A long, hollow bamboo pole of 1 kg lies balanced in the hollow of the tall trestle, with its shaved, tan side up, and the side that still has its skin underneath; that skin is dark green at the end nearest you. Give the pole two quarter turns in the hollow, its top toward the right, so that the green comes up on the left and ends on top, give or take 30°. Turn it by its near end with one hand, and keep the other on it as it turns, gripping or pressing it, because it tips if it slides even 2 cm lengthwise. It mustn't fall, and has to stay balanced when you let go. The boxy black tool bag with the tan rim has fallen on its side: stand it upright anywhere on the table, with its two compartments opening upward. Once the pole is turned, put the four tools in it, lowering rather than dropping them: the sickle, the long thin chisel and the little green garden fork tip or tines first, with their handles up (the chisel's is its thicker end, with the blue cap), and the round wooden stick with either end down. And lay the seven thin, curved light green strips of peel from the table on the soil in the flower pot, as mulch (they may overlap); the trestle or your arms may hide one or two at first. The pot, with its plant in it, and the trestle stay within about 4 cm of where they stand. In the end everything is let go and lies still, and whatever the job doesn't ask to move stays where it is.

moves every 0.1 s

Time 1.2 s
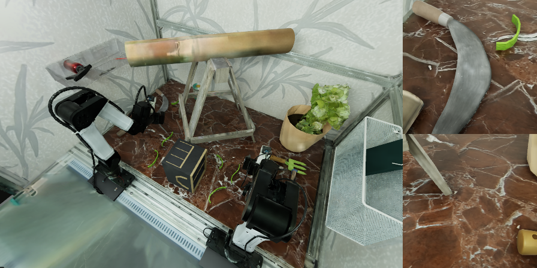C551 R569675358528540587596497471094 L435675432512545588598507483094

R496494503500498501460 L508497492497510505460
R493488506499497502460 L515495484494520509460
R489471513501495503460 L521480474494530513463
R486453521504493502465 L526467467496537514483
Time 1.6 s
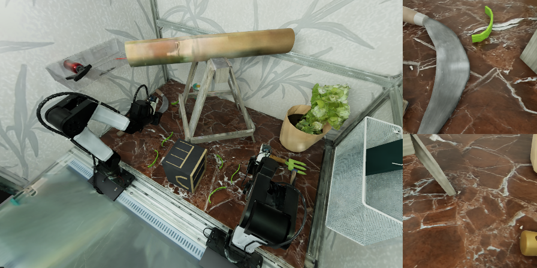C551 R568671359526541588596497473037 L439671427525550583593512465043

R483437527506491503474 L524457461499540515492
R481433527505491504491 L521453456501541515500
R479429526504491505500 L512453450503539516500
R478428525503491505500 L506454446504538517500
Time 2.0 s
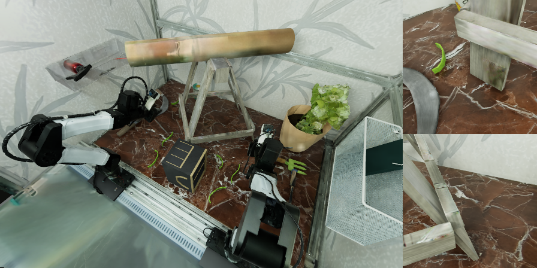C551 R564651368519532593598499480020 L445654418546548574575523438039

R477427522503491505500 L498455445506534518500
R477427520502492505500 L492455445508532519500
R476426518502492505500 L484455449509527521500
R475424516502492505500 L478453453510524522500
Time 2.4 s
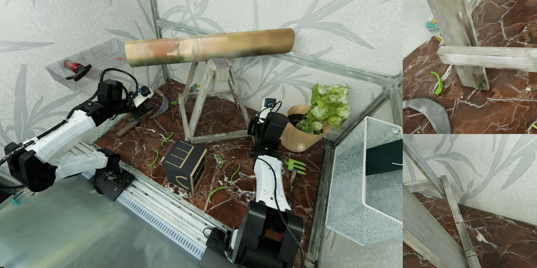C551 R558621378510525596599501490020 L442633403560548565547544424039

R473424516502492505500 L472450463510519523500
R472429517501491505500 L469448471510516524500
R469436520500491504500 L470445477510515521500
R468440521499491504500 L474445479508516519500
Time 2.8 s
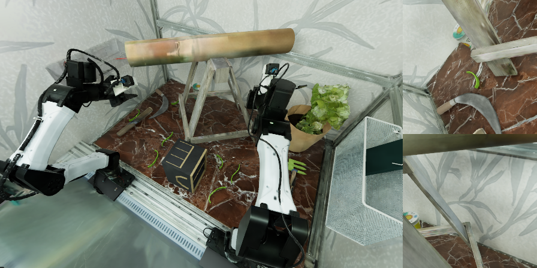C551 R550593385501517598600502498020 L430609397556548568530565430039

R463442524501491503500 L483446486506519511500
R462442526503492502500 L492444490504522504500
R457448529505492501500 L501448498503523496500
R454452532506493500500 L507450505501523490500
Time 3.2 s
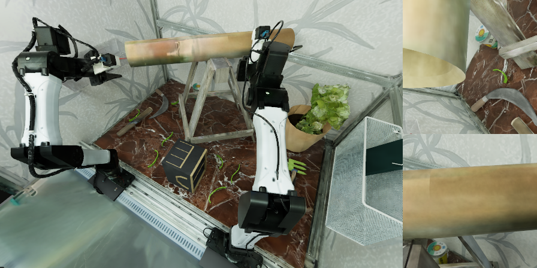C551 R536571395489509599599501511020 L423588401560547565517572433039

R454462531507494500500 L510461509499521486500
R455469529508496500500 L510467511498518485500
R462482522506497500500 L508479511498514487500
R467487518505497500500 L506482510498510490500
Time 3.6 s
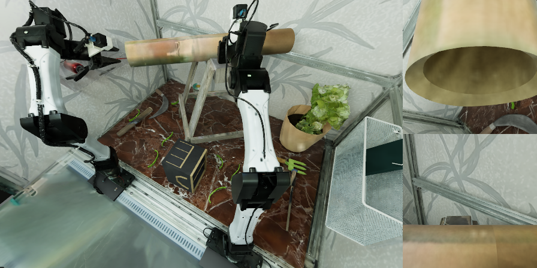C551 R519562404481501598598500519020 L423580410573541555516568429039

R482492510503499500500 L505486502500506493500
R494493505 L504490498500504495500
R501494501 L504495494499503496500
R502494500 L503496494499503497500
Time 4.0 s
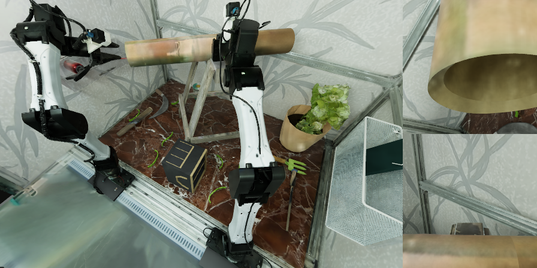C551 R516561406479500598598499521020 L424578411575538553516569429039

R502496500 L503496494499502497500
R501498501 L503496494499502497500
R501498501 L502497496
L501498497
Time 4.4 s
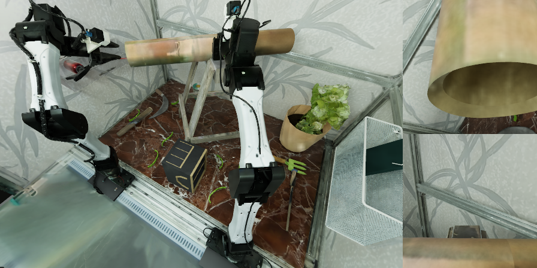C551 R516560406480499598598499520020 L424578410577537552516568428039

L501499498
hold
hold
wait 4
R498495508505500501500 L502500507496502498500
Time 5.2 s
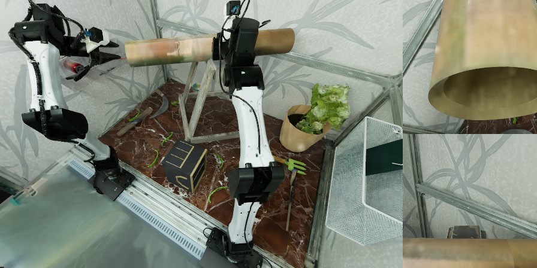C551 R516560406481499598598499519020 L425577410577537552516568428039

R496490516509500501500 L505500513492504497500
R494489524511500502500 L509499519492504496500
R493489527512501502500 L512499521492503496500
R494489524512501502500 L515497515495502497500
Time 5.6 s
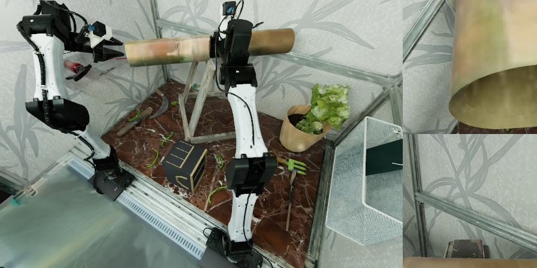C551 R514560413480494598598499520020 L426578416580538546516561423039

R495488521512501503500 L515492513
R497486518512500503500 L515494511
R498486516511500503500 L514496510
R498487514510500503500 L512498510502497501500
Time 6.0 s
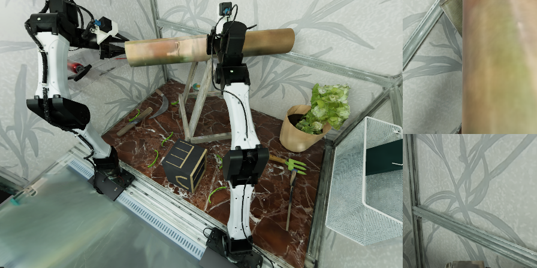C551 R512560421481485597598498519020 L433576418583537542514559421039

R498489512509500503500 L510500509501497501500
R498492510507500502500 L508500505502497501500
R498495509506500502500 L508498501503498502500
R499495505505500502500 L505497499503498502500
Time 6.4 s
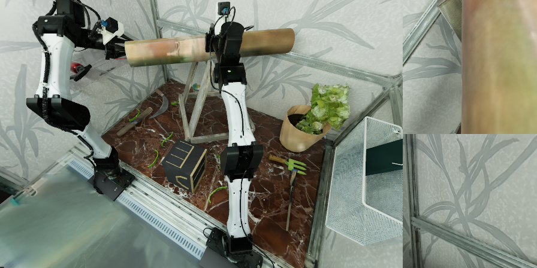C551 R511559425481480596598498519020 L436577420583537542514558420039

R500496502503500502500 L502496500503498502500
R501495500503500502500 L499496501503498502500
R501494499503500502500 L498496500503498501500
R501495500502500502500 L499496500503498501500
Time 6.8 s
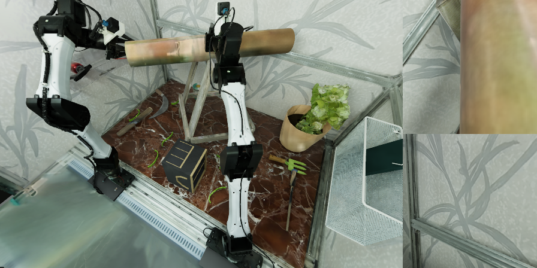C551 R511559425481478596598498519020 L436577419583537542514558420039

R501496500 L499496500503498501500
R501497500 L499497500503498501500
L499498499
hold
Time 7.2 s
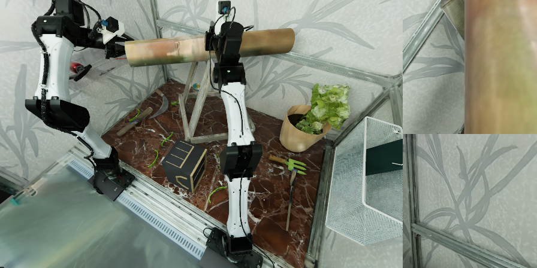C551 R511558425481476595598499519020 L436576419582537544515561422039

hold
R500502501 L500502502
R500502501 L500502502
R500502501
R500502501
R500502501
R500502501
R500502501
R500502501
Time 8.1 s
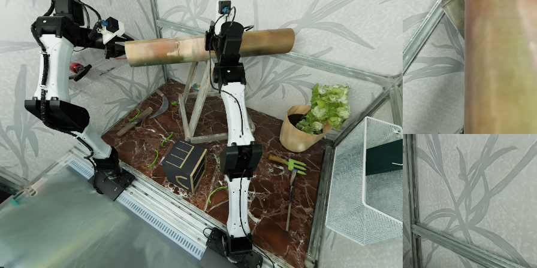C551 R511557425481476595598499519020 L436576419582537545515561422039

R500504502 L500501501499500500462
R500505504501500500500 L500501501499500500462
R499508506 L500501501499500500484
R499506505 L500500502501500501489
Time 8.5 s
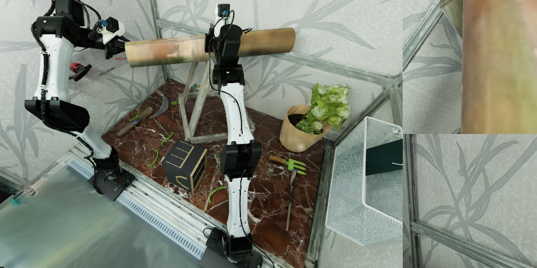C551 R511560427481477595598499519020 L436576419582537544515560421012

R500505503500500500500 L500500502501500501489
R500510505 L500500502501500501489
R499510504
R499511504496500499500
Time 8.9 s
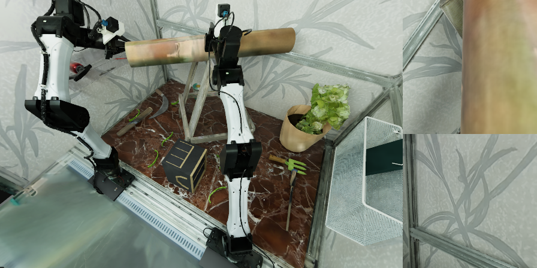C551 R511559427481473594598499519020 L436576419582537544515560421012

R499512504496500499500
R499511504496500499500
R499511504496500499500
R499512504495500499500
R499511504495500499500
R499511504495500499500
R499511503496500499500
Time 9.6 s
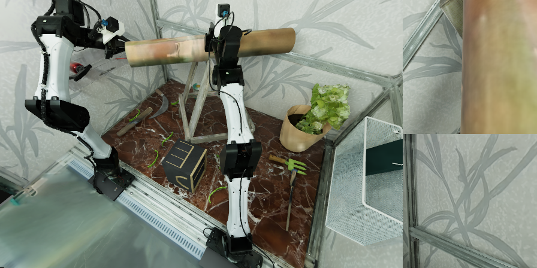C551 R511559427481473595598499519020 L436576419582537544515560421012

R500510503496500500500
R499510504496500500500
R499510504496500500500
R500508503
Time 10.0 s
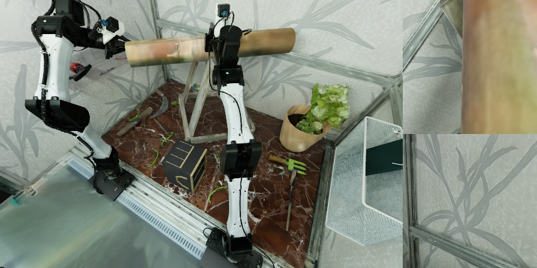C551 R511559427482474595598499519020 L436576419582537544515560421012

R500508503
R500508503
R499507503
R500508503
R500507503
R499507503
R500507503
R499507503
R499507503
R499507503
R500512502494500499500 L500496502506500501490
R500517501491500499500 L500493504511500502490
R500519499489499498500 L500488503519500503490
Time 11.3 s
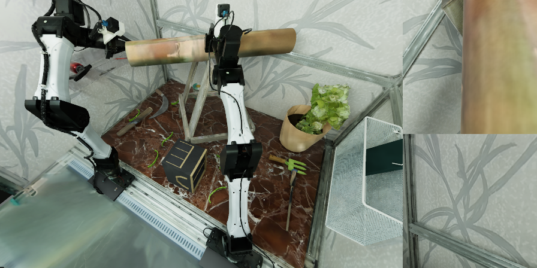C551 R511560427482476595598498518020 L436576420582536545514563424012

R500521499488499498500 L499484502525499504490
R500522498487499498500 L498481500532498505490
R500523497487499498500 L498477498536498506490
R500522496487499499500 L498476495538497506490
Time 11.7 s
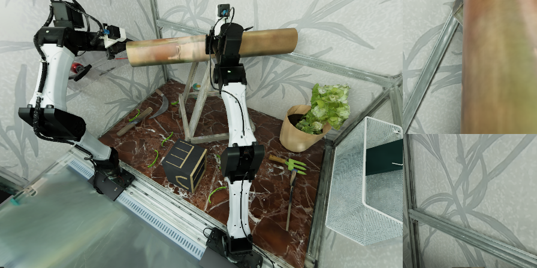C551 R512562424482485597598498518020 L437574419581528552511579440012

R500522496487498499500 L498475494538498507490
R500521495488498499500 L498476492538498507490
R500520494488498499500 L498476491538498507490
R501520493488499499500 L498477489538498506490
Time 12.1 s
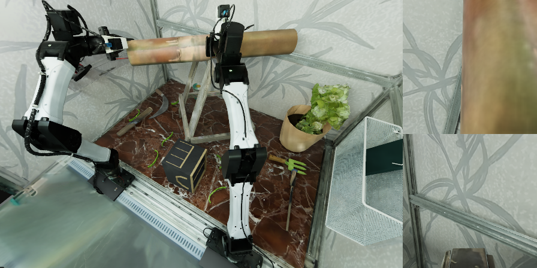C551 R512564422482493598598499518020 L437571417579515559507594467012

R502519493489499499500 L498478487538498506490
R502518493489499498500 L498479486537498506490
R502518492489499498500 L498479485537498506490
R502518492489499498500 L499480484538498507490
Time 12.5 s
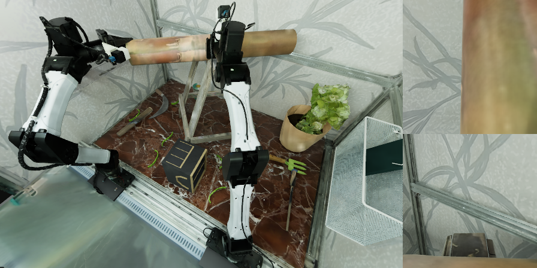C551 R512566419482499598598499518020 L438570415578501562501600496012

R502518492489499498500 L499482482537498506490
R502518492489499498500 L499483481537499506490
R502518493489499498500 L499484480537499506490
R502518494489499498500 L500485479537499506490
